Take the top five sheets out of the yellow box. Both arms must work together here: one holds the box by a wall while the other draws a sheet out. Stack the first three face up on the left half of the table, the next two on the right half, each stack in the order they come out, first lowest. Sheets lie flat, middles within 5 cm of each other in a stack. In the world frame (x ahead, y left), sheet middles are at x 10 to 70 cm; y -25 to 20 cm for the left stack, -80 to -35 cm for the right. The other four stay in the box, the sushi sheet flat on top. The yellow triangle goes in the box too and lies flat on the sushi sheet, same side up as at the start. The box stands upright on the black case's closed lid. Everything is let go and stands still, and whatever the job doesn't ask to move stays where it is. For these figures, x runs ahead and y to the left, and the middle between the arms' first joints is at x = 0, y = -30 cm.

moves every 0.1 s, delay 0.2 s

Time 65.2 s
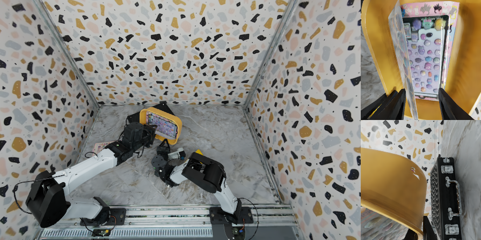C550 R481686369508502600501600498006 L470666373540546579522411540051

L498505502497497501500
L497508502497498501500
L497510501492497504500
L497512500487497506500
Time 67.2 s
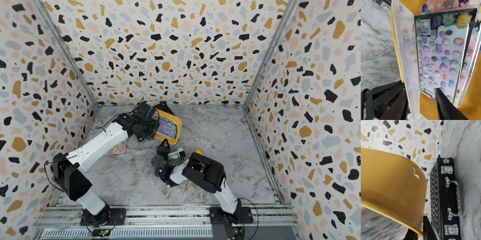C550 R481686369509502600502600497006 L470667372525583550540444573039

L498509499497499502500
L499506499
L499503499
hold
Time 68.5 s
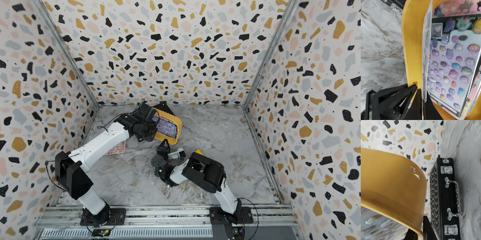C550 R481686369509503600502600497006 L469671371522586546539449576004

L500496501
L500497501
L500497501
L500497501
L500497500
L500497500
L500498500
L500498500
L500498500
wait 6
L497489493
L494479487
L492469482
L491464479
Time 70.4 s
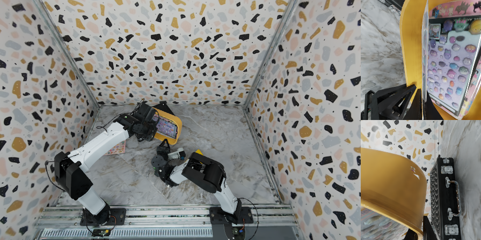C550 R481686369509502600501600497006 L468670371522585547539448576004

L485469477500502503497
L480477475500504506497
L468486475502510513497
L459491476505515519497
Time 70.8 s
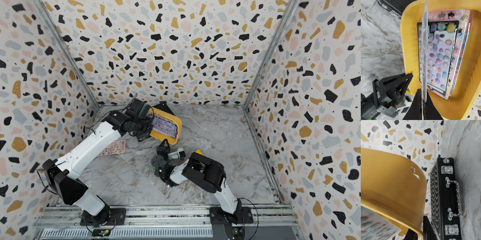C550 R481686369509502600501600497006 L465657367523583550539444574004

L452499481509522526497
L448509484511527533497
L451518490514533539497
L454520496517536541497
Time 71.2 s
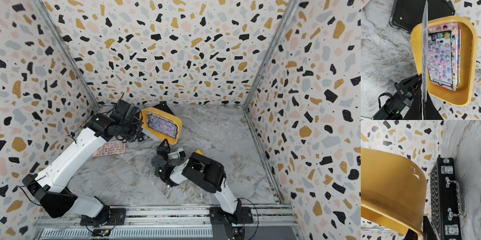C550 R481686369509502600501600497006 L452652360518582555557446562004

L456520502519539543497
L458516507522541543497
L460516512522541544497
L462517515521542545497
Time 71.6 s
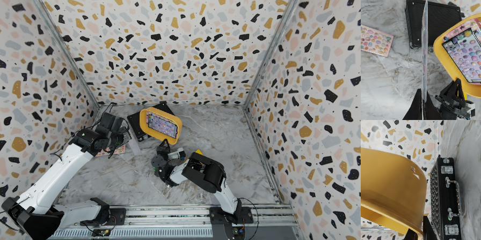C550 R481686369509502600501600497006 L435659355507578562589467532004

L465520519517540547497
L467523522514539550497
L469527525512537552497
L469529526511536553497
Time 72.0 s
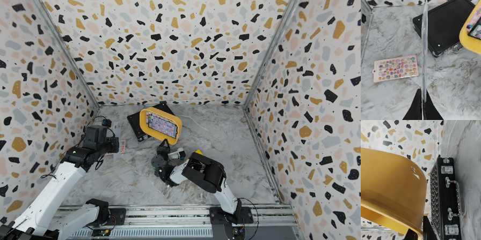C550 R481686369509502600501600497006 L418668355498569572600507496004

L468528528512535553497
L467525529514535554497
L467523530515535554497
L468522532515536554497
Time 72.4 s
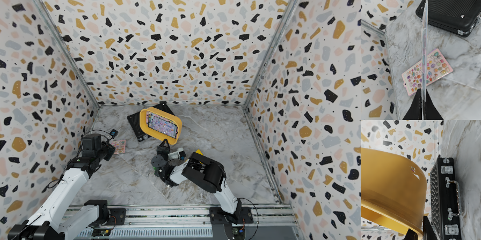C550 R481686369509502600501600497006 L404683358487563576578554469004

L476518531515533548497
L483513530515531543497
L495506526515525531497
L501503522515518521497
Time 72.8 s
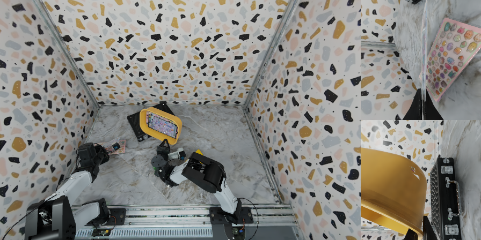C550 R481686369509502600501600497006 L391698363482555582534581453004

L506503517514513512497
L507506513511509507497
L506506510509507504497
L505504508508505502497
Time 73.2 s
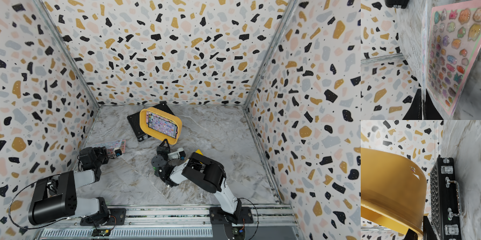C550 R481686369509502600501600497006 L389705367485547587509588454004

L506504506507505500497
L506506504506504499497
L506509502505504498497
L506510501504503498497
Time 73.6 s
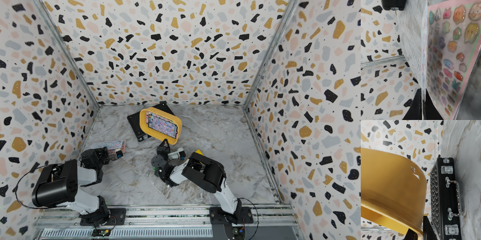C550 R481686369509502600501600497006 L389708369486543589505590458004

L507508500503503498497
L507506499501503498497
L507505498500503498497
L508506498500503497497
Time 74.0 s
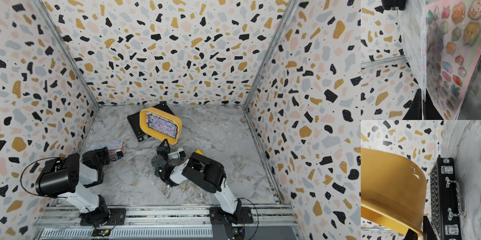C550 R481686369509502600501600497006 L389709369485539591504592461004

L507506498500503497497
L507505498500503497497
L507505499500503497497
L506505499499502497497
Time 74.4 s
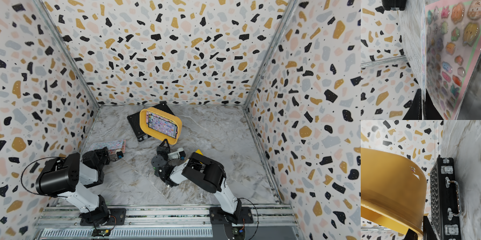C550 R481686369509502600502600497006 L389709369486539591504592461004

L504504499
L503504498
L502504499
L502504499
